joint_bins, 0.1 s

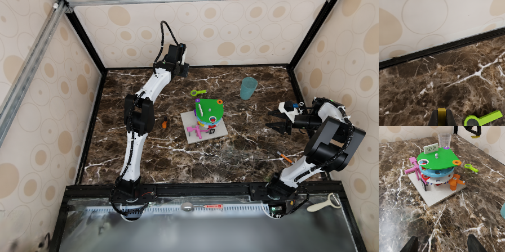R joints -32 95 62 -80 -66 -116, 272 -294 177, 35 86 -37, 93 -37 1, 56. L joints -19 139 127 -32 -1 -1, 605 81 146, 68 -24 -69, -33 -94 0, 8. Camera -150 43 923, 47 1 -88, -2 -100 -2

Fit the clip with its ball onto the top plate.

128 128 128 128 128 128 153 122 119 117 130 124 124 0
